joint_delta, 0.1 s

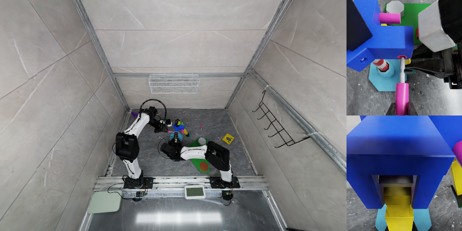R joints 68 116 69 -9 65 54, 305 38 118, 93 -12 -34, -13 -99 -2, 17. L joints -13 104 91 -71 43 84, 327 113 196, -8 -69 -72, -99 13 -2, 13. Camera -122 65 910, 65 -1 -76, -1 -100 0

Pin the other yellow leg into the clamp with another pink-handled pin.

R500500500500500500483 L495497496509499492487
